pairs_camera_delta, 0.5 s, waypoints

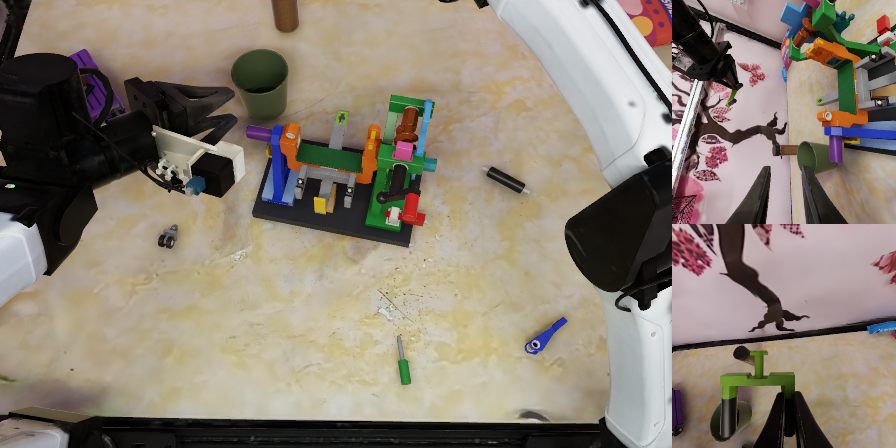R 86 -334 634, -12 -48 87, 98 9 18, 11. L -126 -127 610, 74 -43 52, -3 74 67, 28. Camera 712, -1 -41 -91

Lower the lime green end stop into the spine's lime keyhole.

R: position x=-17 y=+45 z=-109 rotation rx=+4.7 ry=-0.8 rz=+9.2 grip=-11 | L: position x=+74 y=-36 z=-70 rotation rx=+42.6 ry=-3.4 rz=-3.8 grip=+5
